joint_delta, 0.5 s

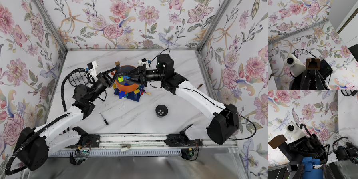R joints 34 77 62 1 -51 87, 248 23 325, 7 98 -16, -16 -15 -98, 27. L joints -34 58 29 51 14 -76, 262 80 362, 61 -71 35, -47 3 88, 7. Camera -159 4 903, 50 -1 -87, -1 -100 0

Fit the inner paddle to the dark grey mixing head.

R494505462496487517473 L499502495500483497493
